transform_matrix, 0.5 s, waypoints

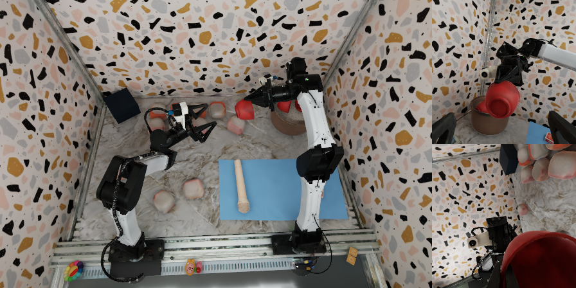R 463 -124 315, 10 94 -34, -23 -31 -92, 6. L 402 21 307, 33 -87 36, -94 -28 18, 94. Camera -89 21 978, 49 -3 -87, -4 -100 1
right matrix: 0.967 -0.231 0.105 0.463 -0.174 -0.306 0.936 -0.124 -0.184 -0.924 -0.337 0.315; gripper: 0.006
left matrix: 0.058 -0.941 0.334 0.402 0.402 -0.285 -0.870 0.021 0.914 0.185 0.362 0.307; gripper: 0.094

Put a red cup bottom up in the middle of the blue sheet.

right matrix: 0.927 -0.375 0.020 0.455 -0.078 -0.140 0.987 -0.091 -0.367 -0.917 -0.159 0.325; gripper: 0.000
